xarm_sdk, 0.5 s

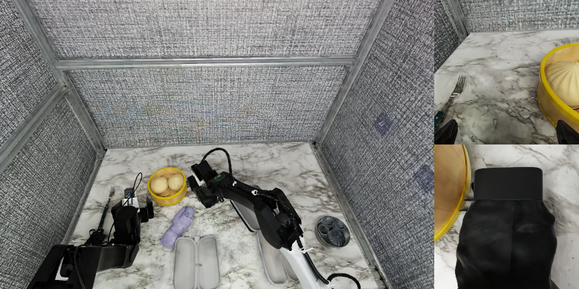R 462 51 17, 43 27 -86, 53 -85 -1, 52. L 383 317 86, 92 22 -34, 18 -98 -12, 92. Camera -64 19 864, 69 -4 -72, -5 -100 1
right.set_servo_cartesian([461.9, 51.4, 16.6, -179.6, -30.3, 31.7])
right.set_gripper_position(474)
left.set_servo_cartesian([383.1, 317.2, 86.3, -160.0, -68.9, -8.1])
left.set_gripper_position(850)

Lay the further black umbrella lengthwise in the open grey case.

right.set_servo_cartesian([462.2, 50.0, 82.8, -180.0, -30.7, 31.5])
right.set_gripper_position(97)
left.set_servo_cartesian([383.1, 317.2, 86.4, -160.0, -68.9, -8.1])
